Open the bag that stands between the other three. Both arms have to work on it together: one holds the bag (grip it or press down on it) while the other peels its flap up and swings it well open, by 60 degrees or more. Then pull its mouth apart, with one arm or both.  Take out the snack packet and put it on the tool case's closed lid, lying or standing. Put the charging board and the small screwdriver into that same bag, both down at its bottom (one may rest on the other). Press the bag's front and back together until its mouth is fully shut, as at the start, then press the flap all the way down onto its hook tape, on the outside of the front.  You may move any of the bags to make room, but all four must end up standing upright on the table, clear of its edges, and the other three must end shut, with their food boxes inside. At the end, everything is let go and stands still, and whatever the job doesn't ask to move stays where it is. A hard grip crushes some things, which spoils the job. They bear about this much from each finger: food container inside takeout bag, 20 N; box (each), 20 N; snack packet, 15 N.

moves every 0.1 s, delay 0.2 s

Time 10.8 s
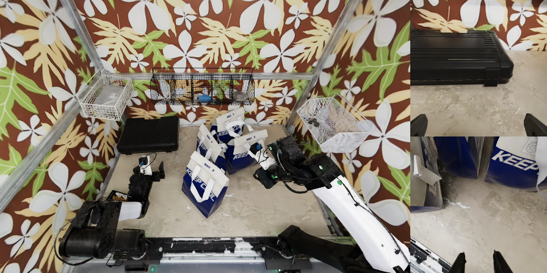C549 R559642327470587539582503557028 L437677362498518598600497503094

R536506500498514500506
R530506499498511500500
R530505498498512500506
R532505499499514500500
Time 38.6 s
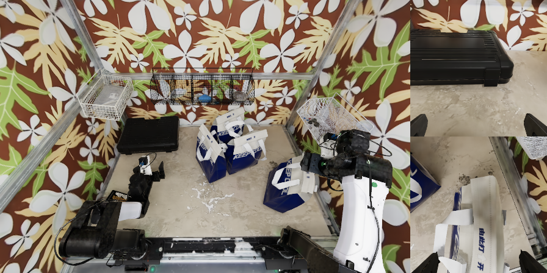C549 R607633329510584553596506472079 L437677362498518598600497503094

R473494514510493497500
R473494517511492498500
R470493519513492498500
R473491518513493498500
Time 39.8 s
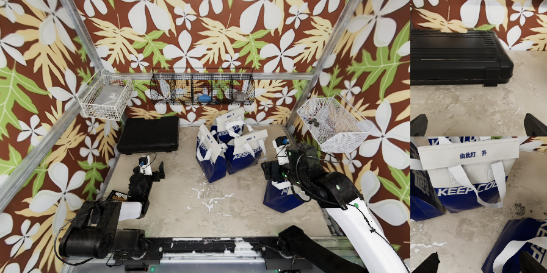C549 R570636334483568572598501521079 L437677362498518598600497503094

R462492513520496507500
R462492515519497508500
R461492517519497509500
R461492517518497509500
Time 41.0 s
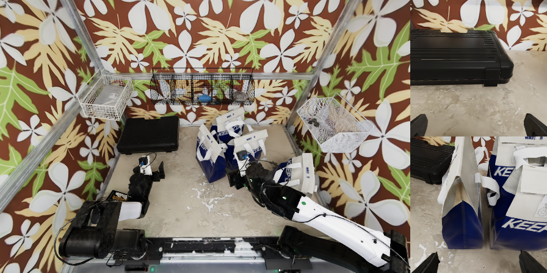C549 R536649342461543581590499544079 L437677362498518598600497503094

R484495510507501505500
R486492509507501505500
R488492507506501505500
R489494507506501505500
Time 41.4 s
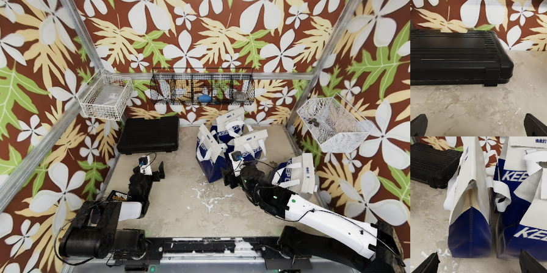C549 R531651344458540582589499546079 L437677362498518598600497503094

R490495506505501504500
R489496506505501504500
R491494505504501503500
R494493504504501503500
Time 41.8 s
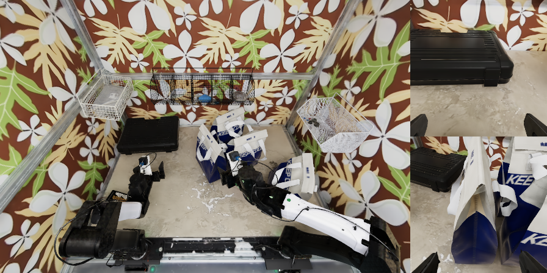C549 R528652345457537582588499547079 L437677362498518598600497503094

R496492503504502503500
R496492503503502503500
R497493503503502503500
R497494503503502503500
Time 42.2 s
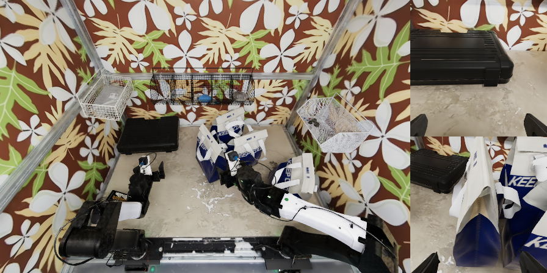C549 R527652345456536582588499547079 L437677362498518598600497503094

R498494503502502502500
R499496502
R500498501
R499497501
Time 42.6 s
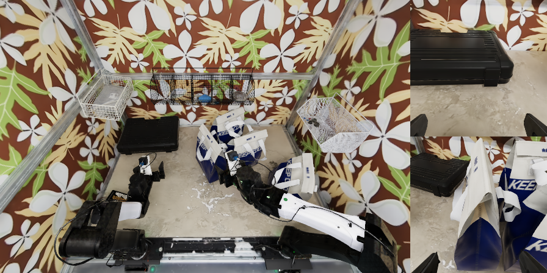C549 R527651346457534583589500546079 L437677362498518598600497503094

R499498500
R499498500
R499498500
R500497500
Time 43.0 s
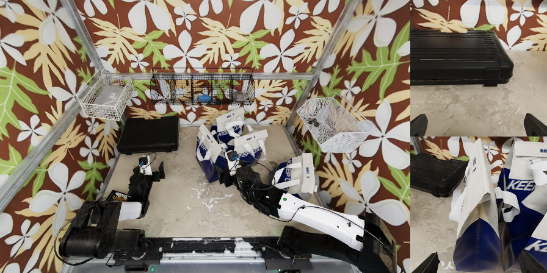C549 R527651346457534584589499546079 L437677362498518598600497503094

R500498500
R500498500
R500498500
R500498500
R500498500
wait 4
R499501503
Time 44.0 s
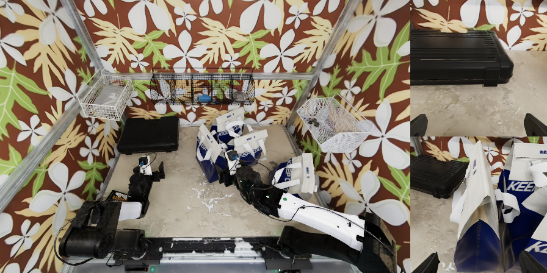C549 R527651346457533584589500546079 L437677362498518598600497503094

R498501505
R494502512500499500496
R491503516
R492503517
R492500515502498501495
R493497513502498501495
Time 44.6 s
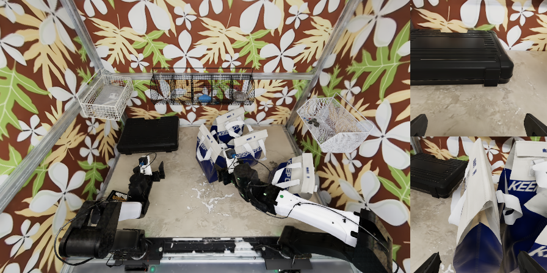C549 R525652349458535584589500545076 L437677362498518598600497503094

R493496512502498501500
R493497512502498501500
R494498511502498500500
R495500511
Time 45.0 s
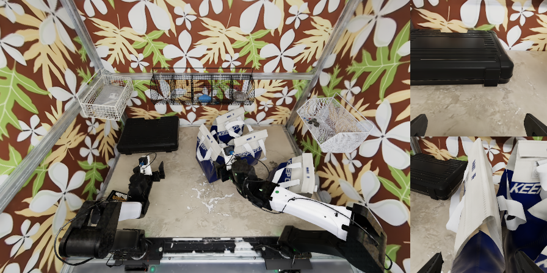C549 R524652352457535583589501545072 L437677362498518598600497503094

R495499511502498500500
R496498508502498500500
R497498506
R497498504502498500494
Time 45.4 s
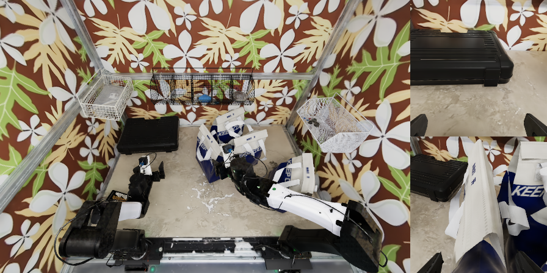C549 R523652355457535583589501546072 L437677362498518598600497503094

R498499503502499500494
R498499503502499500488
R499500503502499499488
R499500503501499499488
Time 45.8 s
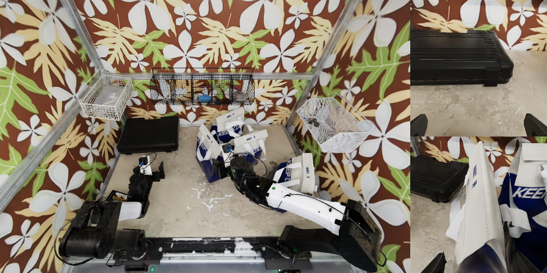C549 R522652355456534583589501547064 L437677362498518598600497503094

R500501502501499499488
R500500501500500500488
R499500499500500500488
R499500499500500500488
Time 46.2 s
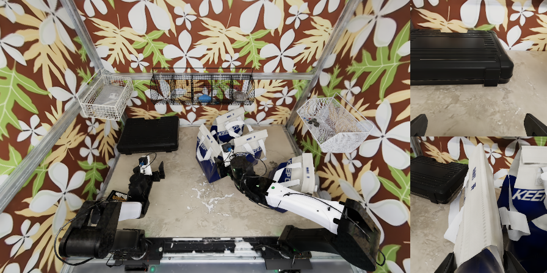C549 R522652356456534583588500547048 L437677362498518598600497503094

R499500499500500500494
R500500500500500500494
R500500500500500500494
R500500500500500500504
